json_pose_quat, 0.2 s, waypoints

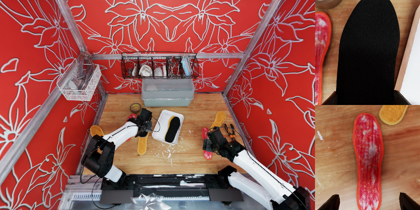R 194 -269 92, 49 -10 -86, -20 -98 1, 79. L 335 169 95, 50 -1 -86, -5 -100 -1, 66. Camera -133 76 886, 64 0 -77, -1 -100 0
{"right": {"position": [0.194, -0.269, 0.092], "rotation": [0.029, 0.961, -0.095, 0.260], "gripper": 0.079}, "left": {"position": [0.335, 0.169, 0.095], "rotation": [0.000, -0.965, 0.028, -0.261], "gripper": 0.066}}

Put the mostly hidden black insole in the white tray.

{"right": {"rotation": [0.029, 0.961, -0.094, 0.259]}, "left": {"position": [0.353, 0.089, 0.105], "rotation": [-0.036, -0.952, 0.105, -0.286], "gripper": 0.053}}
